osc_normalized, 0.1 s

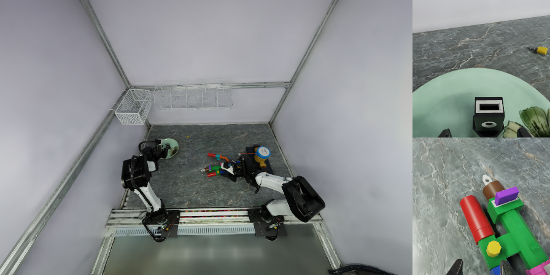R 238 -67 73, 23 83 -51, 97 -26 2, 29. L 456 360 69, 90 -24 -36, -26 -97 -1, 48. Camera -108 38 889, 62 0 -78, -2 -100 -1

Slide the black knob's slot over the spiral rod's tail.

[0.000, 0.000, 0.000, 0.000, 0.000, 0.000, 0.35, 0.011, -0.002, -0.013, 0.000, 0.000, 0.000, -0.02]
